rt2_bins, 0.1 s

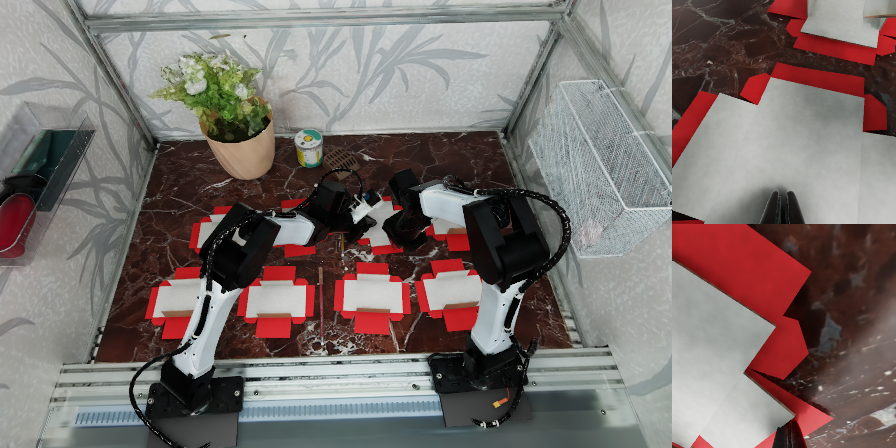R 330 -179 19, 8 17 -98, -84 -52 -16, 0. L 408 -125 16, 26 -79 -55, -95 -31 0, 2. Camera -154 3 903, 54 -3 -84, -8 -100 -2

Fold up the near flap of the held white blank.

0 129 128 131 128 128 128 255 128 128 128 128 128 128 249
